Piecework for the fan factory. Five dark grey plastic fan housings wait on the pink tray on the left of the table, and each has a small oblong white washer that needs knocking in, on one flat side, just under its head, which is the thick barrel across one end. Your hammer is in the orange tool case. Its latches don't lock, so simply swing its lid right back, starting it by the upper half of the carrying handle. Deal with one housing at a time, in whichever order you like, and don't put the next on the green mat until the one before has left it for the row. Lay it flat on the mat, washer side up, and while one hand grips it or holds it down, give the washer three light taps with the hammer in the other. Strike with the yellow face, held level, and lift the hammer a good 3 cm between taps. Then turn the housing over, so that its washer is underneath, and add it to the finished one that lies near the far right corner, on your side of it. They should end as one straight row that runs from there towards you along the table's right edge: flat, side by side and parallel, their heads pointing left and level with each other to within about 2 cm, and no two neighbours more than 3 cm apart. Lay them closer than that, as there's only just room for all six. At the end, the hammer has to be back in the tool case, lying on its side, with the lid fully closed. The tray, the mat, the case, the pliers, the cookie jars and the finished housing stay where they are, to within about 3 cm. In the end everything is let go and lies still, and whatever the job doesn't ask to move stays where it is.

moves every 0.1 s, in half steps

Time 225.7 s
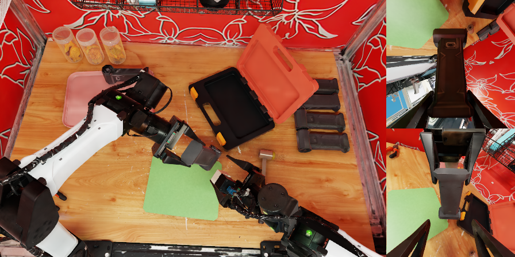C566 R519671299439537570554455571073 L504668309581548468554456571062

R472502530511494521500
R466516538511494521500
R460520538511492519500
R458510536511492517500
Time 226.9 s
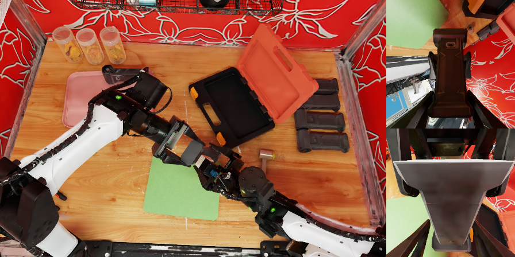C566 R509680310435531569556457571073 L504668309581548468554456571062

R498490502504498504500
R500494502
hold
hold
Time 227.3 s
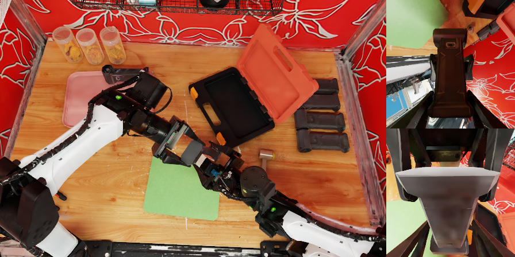C566 R509678311434528569556457571073 L504668309581548468554456571062

R500504498
R500506498
R502506498
R502506498
R502504498
R502504498
R502504498
R502504498
R502504498
R502504498
R502504500
R502504500
R502504498
R502504498
R502504498
hold
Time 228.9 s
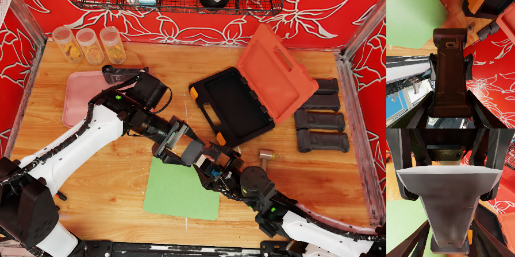C566 R509679311434528569556457571073 L504668309581548468554456571062

hold
hold
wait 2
R500498500500500502460
R500500500500500500460
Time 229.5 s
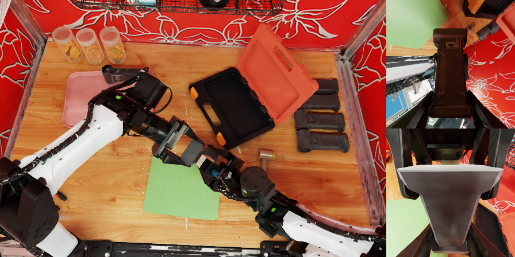C566 R509679310434529569556457571052 L504668309581548468554456571062

R498498500500500500460
R498498500500500500460
R500498502500502500460
R500498502500502500460
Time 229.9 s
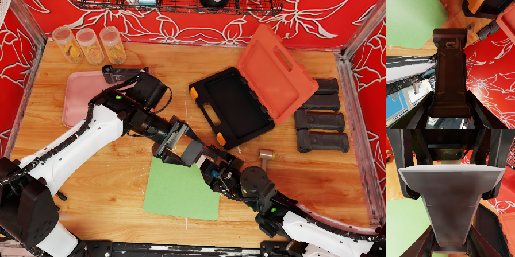C566 R509679310433529569555457571049 L504667309581548468554455571062

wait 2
R502498504
R502498504
L500502500500500502523
L500502498500500502523
L490498501500500502521
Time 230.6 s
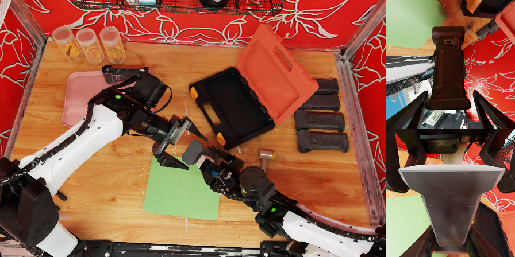C566 R510681310435532569555457571049 L504667310582548468554455571083

R496488502504500506490 L478496499
R494482502504498508490 L455488513504504502500
R494482502504498508490 L437480522510506501500
R502486506499504510490 L426490538528514502495
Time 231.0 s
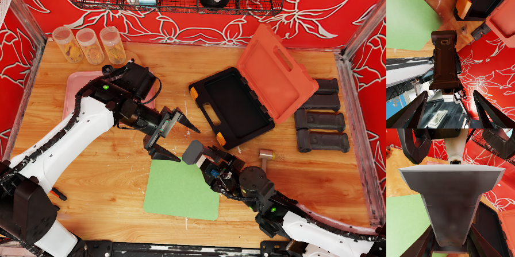C566 R510681311435531570556457571049 L498661315583549472553448567083

R510490507493510512490 L424512544540522504495
R533494514481528517490 L429544552555530509494
R555496521471542524490 L433566560567536510500
R580502528460558528490 L437572564575542514500
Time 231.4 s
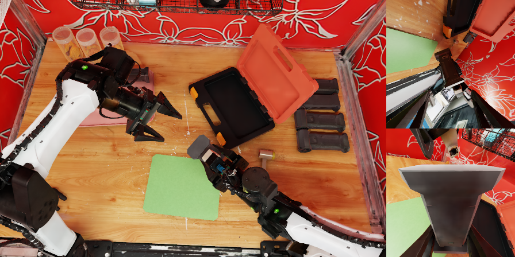C566 R514678312441531575567468567049 L487661327581555481558430542077

R594510533450568531490 L438572570581546515500
R600516530444574531490 L438570574581548519494
R602516526442576533490 L436570578581550521494
R603518520442576533490 L434572580580552526494
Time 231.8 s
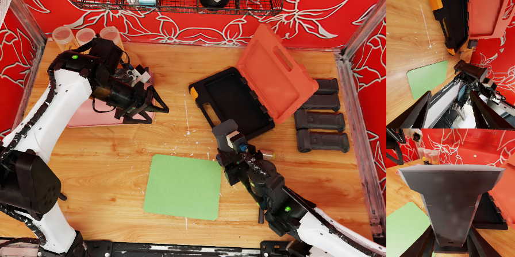C566 R527677318462541583590494544049 L479665339575566491566425498071

R607526512440578533490 L434574582580556528500
R609530506440576533490 L435572586580558532495
R610532498440576533490 L435572588578560534500
R610532492442576533490 L433570592576562538500
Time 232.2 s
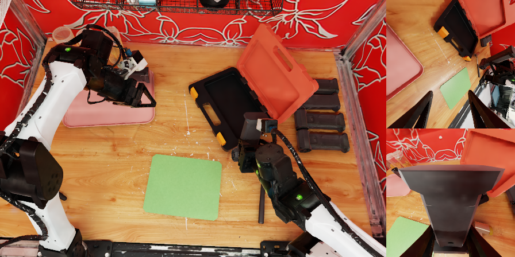C566 R542678322485557580598518505049 L471670351565576503568443454066

R605532484442574535490 L431570592572562540500
R601536478440572535490 L431572594569564544500
R599542472438570536490 L429572592567564546500
R596544465436568538490 L429572594563566551500
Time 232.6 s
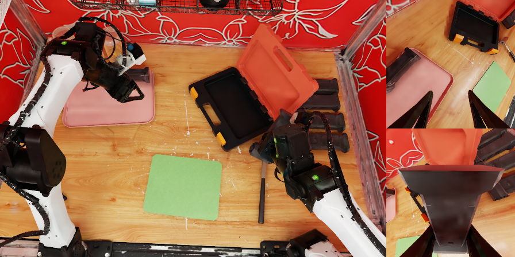C566 R560679324502574567587532462049 L462675364553583515556478421066

R592544461438566540490 L429572594559566555500
R590544455438566540490 L429570596555568559500
R585544449438564540490 L427572594552568561500
R583544445438564542490 L431570588543564560500
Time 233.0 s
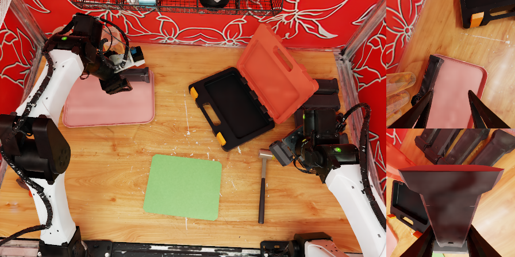C566 R576683323508588547563532429049 L455681375540588525533511406066

R581542441438564542490 L432568582535558558500
R581542435438564544490 L447560563525544547500
R576542434440562543490 L461554546516534537500
R568540432444558541490 L475546523507520524500
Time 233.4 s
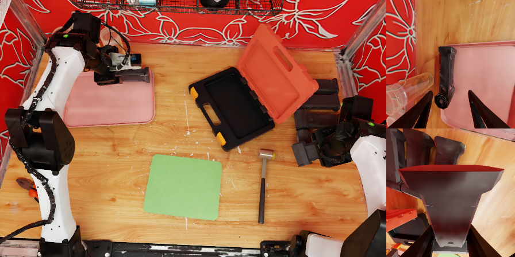C566 R596690319503598520522519404049 L447687385527590533504533406066

R556536433448552539490 L485538515501510514500
R531526442458538532490 L490538507497504510500
R513516449466526528490 L492538504494502506500
R489508455473514522490 L492542500492500506500
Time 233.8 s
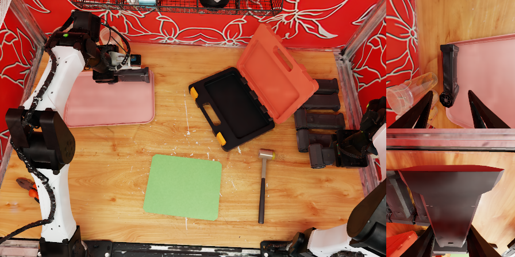C566 R607694316496600508500508400049 L447686386525590535499536407066

R480504459477508517490 L492542500492498504500
R474502461481504515490 L494538498492498504500
R476502463481502515490 L496524498
R478502465481502515490 L498510498
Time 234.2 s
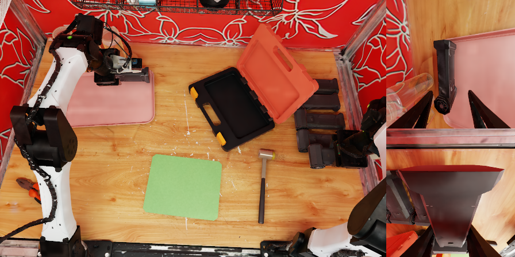C566 R607694316494600506498506400049 L446691386523592532499533406066

R478502465481502513490
R480502467483502513490
R482500469486502509490
R487500477488500507490
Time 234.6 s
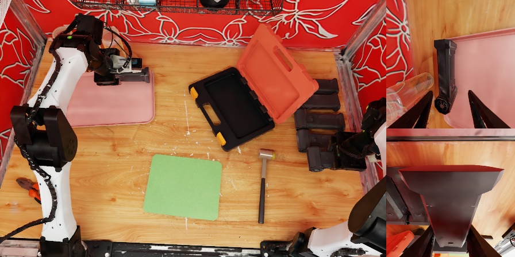C566 R605694313490599501497501400049 L446691386523592532499533406066

R491500484492500504490
R495500490
R498500496
hold
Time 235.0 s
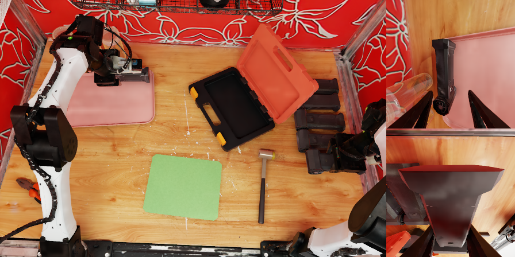C566 R604694312488599498497498400049 L446692386523592532499533405066

L500496500
L500496500
L500496500
L500496500
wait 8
R500508506 L500498504
R501516510502500500490 L500502506502500502500
R501534514 L503508514504498504500
R499550516 L503516520504496506500
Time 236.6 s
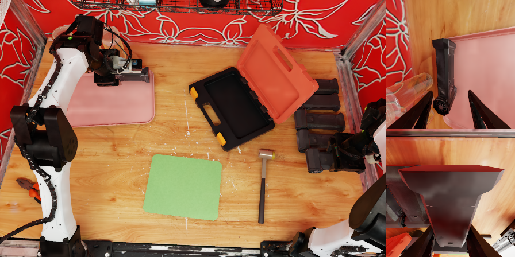C566 R605697313488599499497499400049 L445692386522592532499533406066

R495562514 L506528528506496506500
R492566508500500504490 L508540532504496506500
R492552504 L510554533502496504500
R492540504 L514562533500496504500
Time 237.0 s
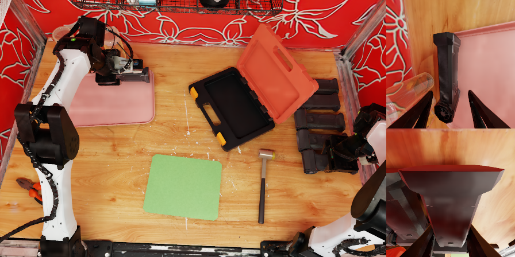C566 R605704315487599499497498400049 L445695389520592534499535406066

R492526500 L518556531
R490520497 L520548529
R490516493 L517534523
R489514491 L513526519
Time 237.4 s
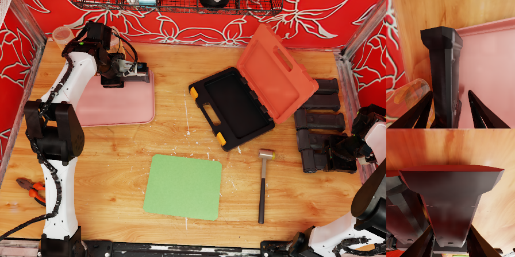C566 R606706316488599501497501400049 L446703392519592533499534406066

R487512491 L511518517
R487512489494500502490 L509516514
R487512489494500504490 L509518512
R489510489494500502490 L509516510
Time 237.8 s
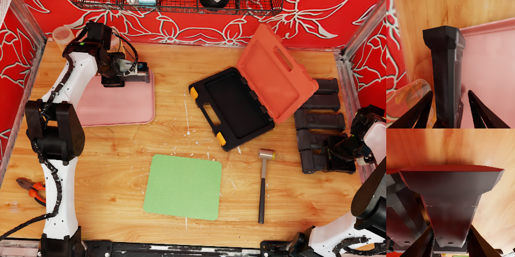C566 R605707316488599500497500400049 L446703392519592534499535406066

R492506492 L509516510
R494504492 L508516508
R496504492 L508514506
R496504492 L506508504
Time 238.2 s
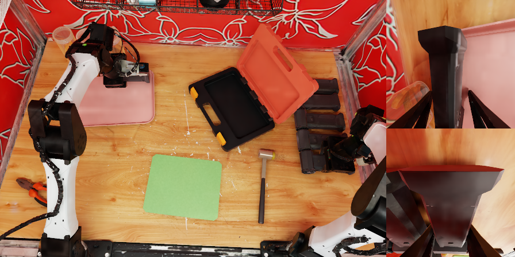C566 R605707316487599500496500400049 L447705393519592534500535406066

R496504494 L504502502
R496504494
R496504494
R496504494
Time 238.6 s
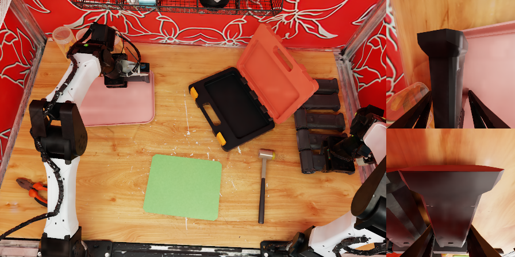C566 R605707316487599500496499400049 L447705394518592535500535406066

R496504494
R496504494498498500515 L498498500500500500479
R496504494498498500515 L498498500500500500479
R496504492498498500513 L500496496500500500476
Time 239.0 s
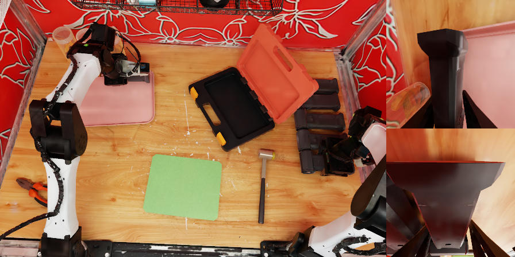C566 R604708314486599498497498400063 L447705394518592535500535406043

R504496500 L500496494500500500486
R508490502 L499494488500500500460
R506488502 L499494484500500500460
R506476502500500500500 L499494482500500500460
